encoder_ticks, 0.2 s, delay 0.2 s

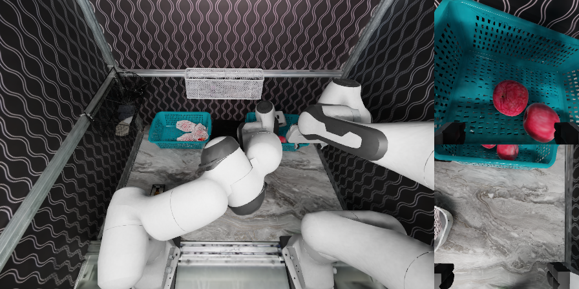R joints 0 -37 0 -158 -1 120 46, 329 -310 319, -2 -1 -100, -2 -100 1, 78. L joints -79 61 47 -84 -67 149 36, 587 -225 150, 38 -30 -88, -1 -95 32, 76. Camera -124 61 886, 63 0 -78, 0 -100 0
2043,1623,2044,246,2040,3410,2570,78,1150,2747,2581,1095,1281,3746,2453,76

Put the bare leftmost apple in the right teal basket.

2043,1623,2044,246,2040,3410,2570,78,1147,2730,2571,1077,1269,3753,2483,78
